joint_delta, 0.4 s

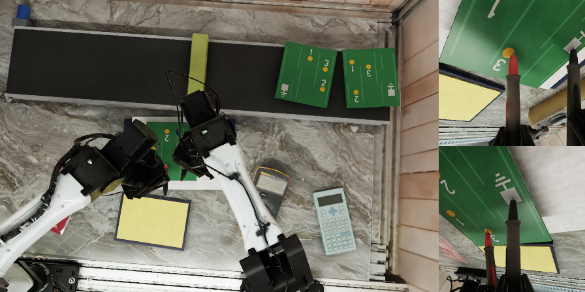R joints 30 116 96 -70 -25 53, 299 -55 112, -23 37 -90, -43 -87 -25, 12. L joints -40 107 83 -53 23 -80, 261 -1 112, -10 -43 -90, 62 -73 28, 12. Camera 252 -144 981, 11 2 -99, 7 -100 -1

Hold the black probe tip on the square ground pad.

R500500500500500500488 L502485497490501499488
